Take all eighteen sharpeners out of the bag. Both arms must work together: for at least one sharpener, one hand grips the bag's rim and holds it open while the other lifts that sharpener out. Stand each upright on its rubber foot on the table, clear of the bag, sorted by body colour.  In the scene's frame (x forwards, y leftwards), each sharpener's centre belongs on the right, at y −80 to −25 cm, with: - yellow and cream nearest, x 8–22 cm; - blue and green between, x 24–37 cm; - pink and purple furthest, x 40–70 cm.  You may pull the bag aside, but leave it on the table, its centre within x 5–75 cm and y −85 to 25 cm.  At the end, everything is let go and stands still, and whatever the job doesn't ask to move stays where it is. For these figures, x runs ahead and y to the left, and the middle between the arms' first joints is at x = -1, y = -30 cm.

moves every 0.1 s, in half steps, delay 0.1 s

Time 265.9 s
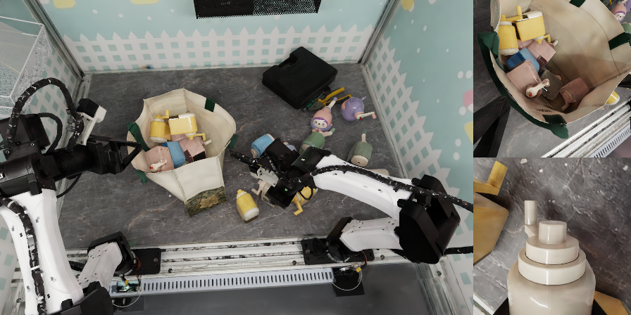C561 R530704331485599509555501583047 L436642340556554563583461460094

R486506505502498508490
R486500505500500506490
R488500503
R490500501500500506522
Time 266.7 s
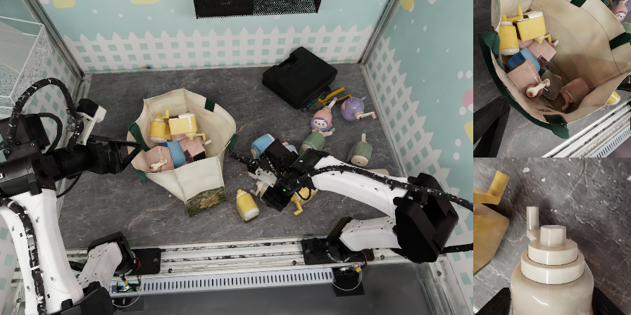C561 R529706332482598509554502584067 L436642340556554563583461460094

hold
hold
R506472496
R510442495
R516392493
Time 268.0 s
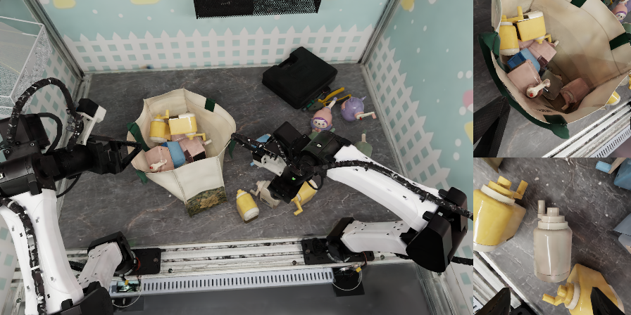C561 R531687331482598509554502584068 L436642340556554563583461460094

R502496498
hold
R498496502
R498496502
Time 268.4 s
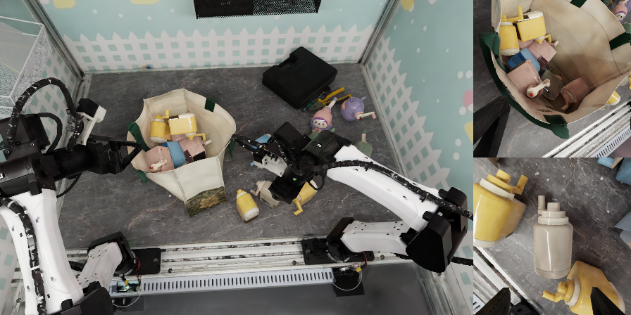C561 R532687330483598508554502584068 L436642340556554563583461460094

R498496502
R498496502
hold
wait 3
R486470507505502510500 L504506500495508510486
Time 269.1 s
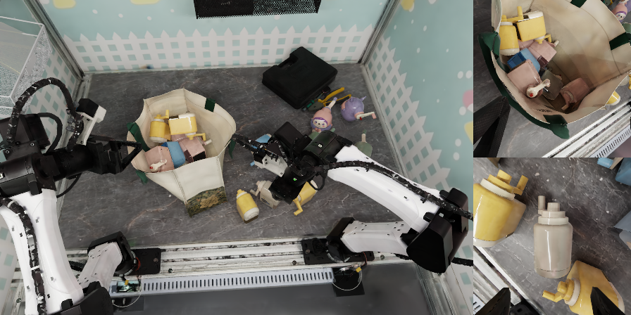C561 R532687330483598508554502584068 L436642340556554563583461460094

R471440512511504519500 L510514503493514520486
R453426519518506533500 L514522503490522534477
R443430521520508543500 L512526507488526541485
R431432518521510553512 L509534511487528551478
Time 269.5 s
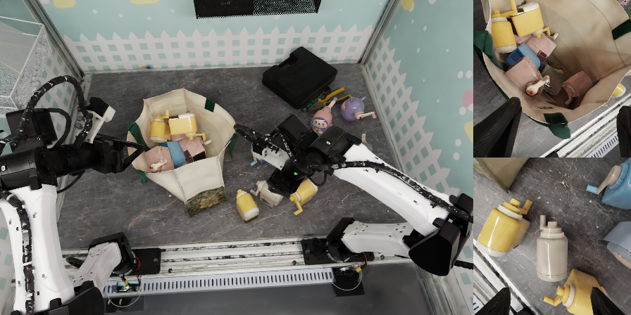C561 R528678333472595516555502584068 L438644341556560557582467454070

R417422523525510561512 L507542512487532557485
R412410525524510565514 L506546508485534561484
R412406527524510565508 L500544506484532563492
R425412524519510559512 L496538500486532563495
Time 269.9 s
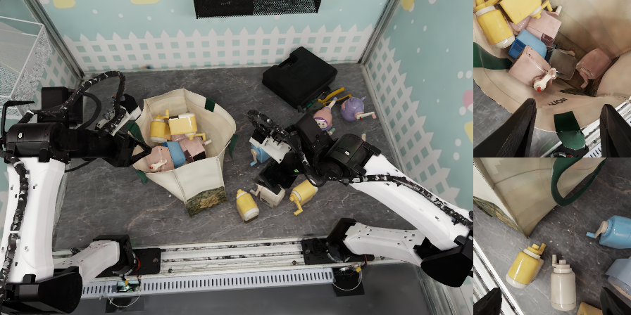C561 R517665335448580529556507582084 L443651344548578540578482440047

R433420520517508553508 L492534496486532563500
R453446515510506537500 L488536493489530557500
R469472512507504522500 L488538495489528553500
R481492509501502512500 L488542495494520542500
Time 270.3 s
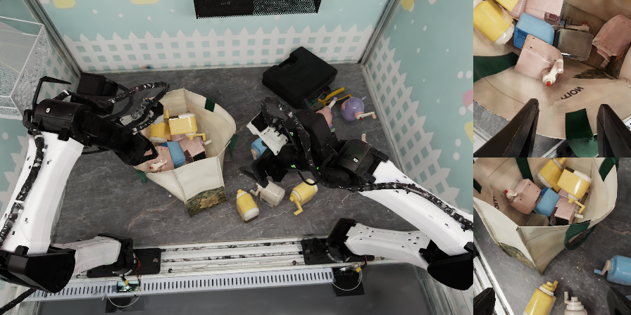C561 R509654338432563537557512582094 L445656345531591527569498427044

R486500505500502508500 L492542500496514530500
R488504503 L490528501499508520500
R490506505 L490518501499504512500
R492506504 L494504504502502508500
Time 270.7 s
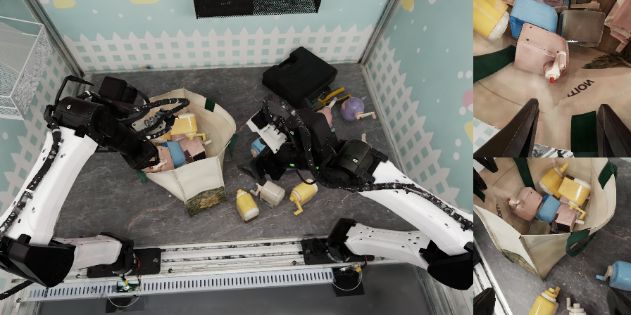C561 R508653338431561538557514581094 L445661344520595523563505422044

R494502504 L496504502
R496500502 L496504500
L496504498
L498504498
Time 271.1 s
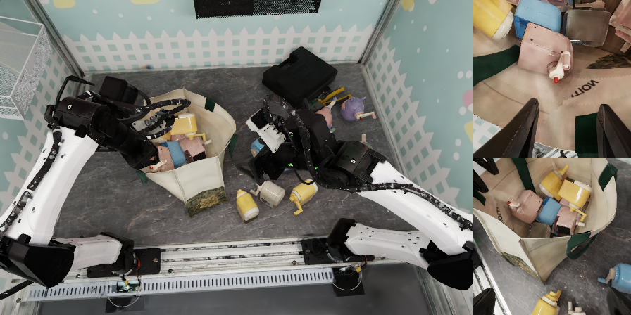C561 R507653339430560539557515581094 L445661345518595524563507422044

R500504500 L498504498
R500504500 L498504498
R500504500 L498502498
R500504500
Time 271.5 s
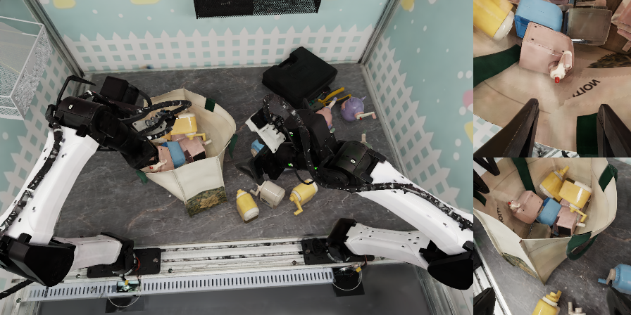C561 R507653339430560539557515581094 L445662345517596524562508422044

hold
hold
hold
hold
hold
